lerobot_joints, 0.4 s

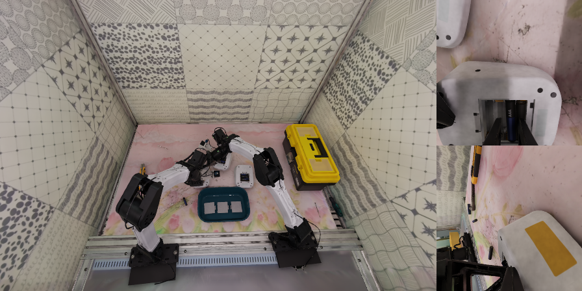R joints 30 146 122 -49 -55 7, 391 87 64, -28 79 -55, 36 -44 -82, 0. L joints -33 102 61 -28 -4 61, 330 105 45, 33 -15 -93, -94 2 -34, 18. Camera -110 63 902, 60 -7 -80, -9 -100 2
{"right_j1.pos": 30.2, "right_j2.pos": 145.8, "right_j3.pos": 121.6, "right_j4.pos": -49.3, "right_j5.pos": -54.8, "right_j6.pos": 7.4, "right_grip.pos": 0, "left_j1.pos": -32.7, "left_j2.pos": 101.9, "left_j3.pos": 61.2, "left_j4.pos": -28.2, "left_j5.pos": -4.0, "left_j6.pos": 60.6, "left_grip.pos": 20}

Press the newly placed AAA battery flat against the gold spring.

{"right_j1.pos": 30.1, "right_j2.pos": 146.2, "right_j3.pos": 121.1, "right_j4.pos": -49.2, "right_j5.pos": -53.5, "right_j6.pos": 7.6, "right_grip.pos": 0, "left_j1.pos": -32.6, "left_j2.pos": 97.4, "left_j3.pos": 61.3, "left_j4.pos": -28.7, "left_j5.pos": -4.1, "left_j6.pos": 60.7, "left_grip.pos": 19}
